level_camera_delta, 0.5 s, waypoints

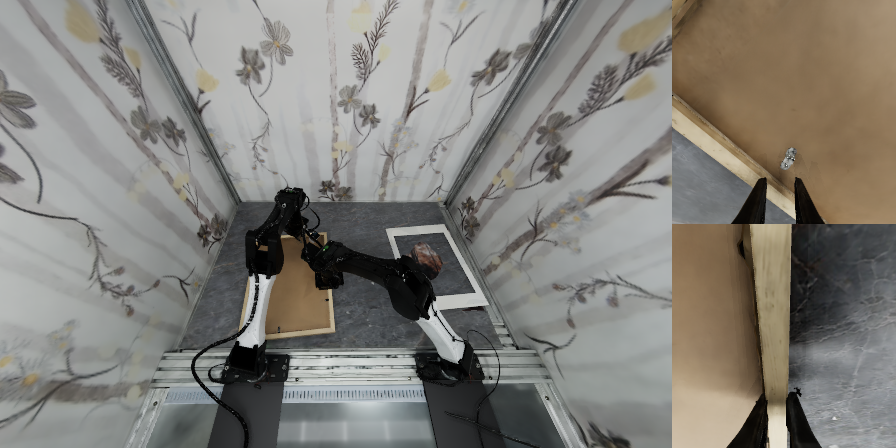R -19 776 314, 0 100 -1, 100 0 10, 14. L -164 760 548, 1 100 1, -55 1 -84, 21. Camera 802, 1 77 63, 100 -1 0

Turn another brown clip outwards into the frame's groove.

R502501499499500500486 L498507494498504502499
